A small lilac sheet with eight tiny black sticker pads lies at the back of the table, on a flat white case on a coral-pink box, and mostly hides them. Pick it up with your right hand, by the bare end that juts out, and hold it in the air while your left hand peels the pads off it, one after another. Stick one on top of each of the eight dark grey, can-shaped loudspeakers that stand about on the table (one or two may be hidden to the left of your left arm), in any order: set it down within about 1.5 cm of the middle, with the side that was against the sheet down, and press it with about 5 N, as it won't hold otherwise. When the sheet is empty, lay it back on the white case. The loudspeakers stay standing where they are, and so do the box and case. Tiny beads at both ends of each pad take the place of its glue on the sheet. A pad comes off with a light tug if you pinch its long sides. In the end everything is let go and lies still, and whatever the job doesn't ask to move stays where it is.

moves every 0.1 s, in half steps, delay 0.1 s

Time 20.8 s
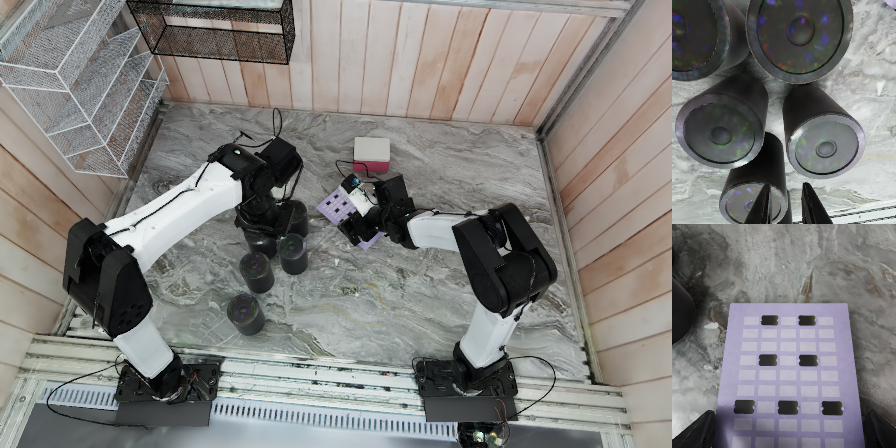C561 R510708373450571550570499572090 L467683344506600506597496476019

hold
R500480500
R502460500
R505420506498508500490
R511396509494514499490
R529418541490526497490
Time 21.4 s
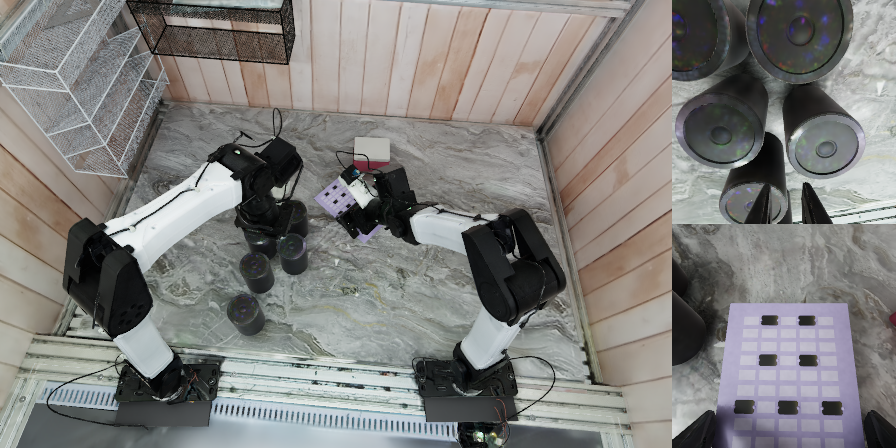C561 R509695376449567554571498570090 L467683344506600506597496476019

R550456567485536494490
R568516589479542490490
R582558603475548489490
R587584611473550489490
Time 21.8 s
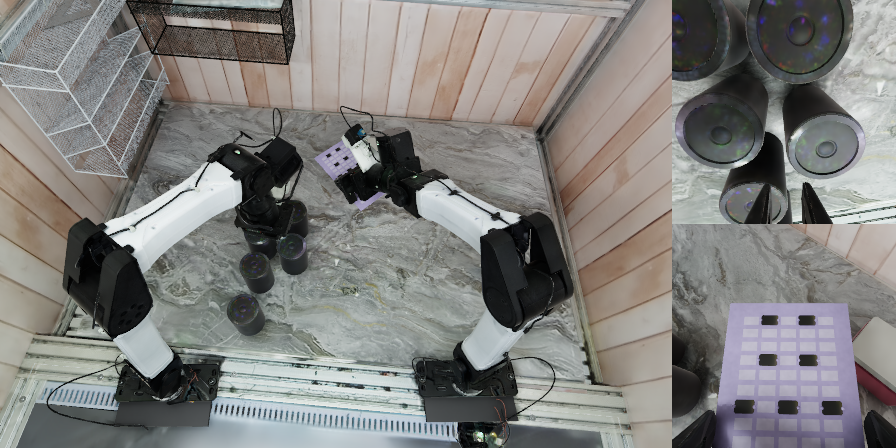C561 R512682391456565562581499559090 L467683344506600506597496476019

R583580611475548491490
R579566614481548494490
R580556616483548494490
R568554589485540494490
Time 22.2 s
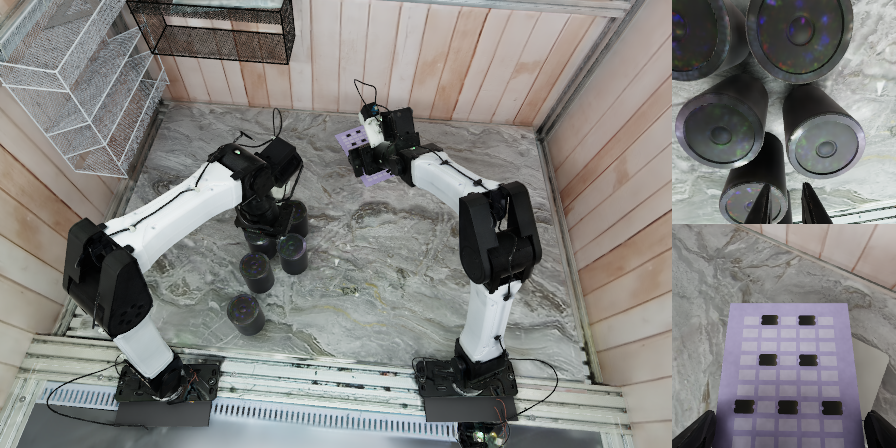C561 R521687411470568567592502540090 L467683344506600506597496476019

R559556560483532494490
R545570521483520494490
R533578504485514494490
R530582497485510494490
